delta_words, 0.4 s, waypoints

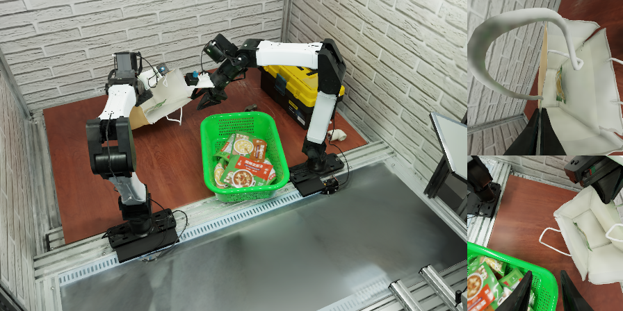R -118 788 1022, -69 72 -11, -42 -28 86, 39. L -306 768 1071, -5 58 81, 54 70 -47, 2. Camera 1025, 0 71 70, 100 0 0

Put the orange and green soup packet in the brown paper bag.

R right 69 down 19 near 26 tipnear 19 cw 19 tipright 19 open 1 L right 0 close 2
